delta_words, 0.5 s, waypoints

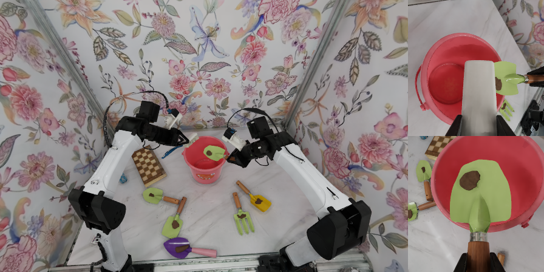R 93 584 409, -58 76 28, 58 15 80, 22. L -103 534 468, 69 66 28, 70 -52 -50, 33. Camera 822, -2 73 68, 100 3 0

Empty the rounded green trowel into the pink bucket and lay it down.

R close 22 L left 3 down 20 away 3 tipnear 3 ccw 1 tipleft 1 close 33
